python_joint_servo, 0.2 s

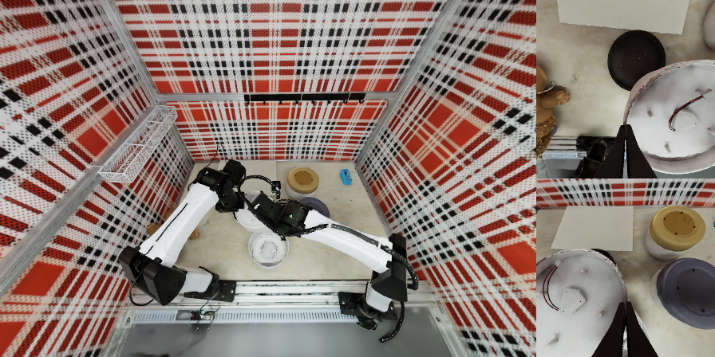R joints 66 109 102 -57 36 50, 274 66 219, 68 9 -73, 11 -99 -1, 4. L joints -18 82 83 -80 -3 -26, 262 228 215, 20 -1 -98, 13 -99 3, 3. Camera -49 62 796, 64 6 -77, 8 -100 -1
right.servo_j([1.158, 1.902, 1.788, -0.990, 0.621, 0.869])
right.gripper.move(0.004)
left.servo_j([-0.318, 1.429, 1.454, -1.404, -0.051, -0.448])
left.gripper.move(0.003)

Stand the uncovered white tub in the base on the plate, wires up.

right.servo_j([1.075, 2.132, 2.065, -0.979, 0.563, 0.758])
right.gripper.move(0.000)
left.servo_j([-0.162, 1.596, 1.568, -1.343, -0.042, -0.264])
left.gripper.move(0.000)
